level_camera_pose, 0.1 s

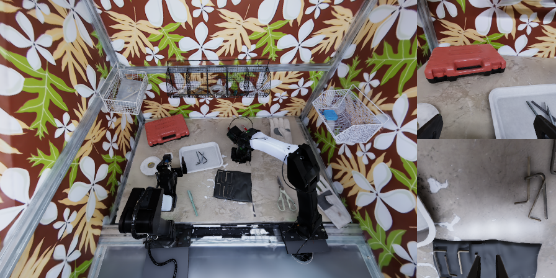R 149 819 471, -6 100 7, 99 7 -15, 13. L -196 767 454, -6 18 98, 100 -3 7, 94. Camera 892, -1 79 61, 100 2 0
R537705368494600507599507485013 L451692364494518598600497507094

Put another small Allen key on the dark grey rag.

R547704381497600508600504491013 L451692364494518598600497506094
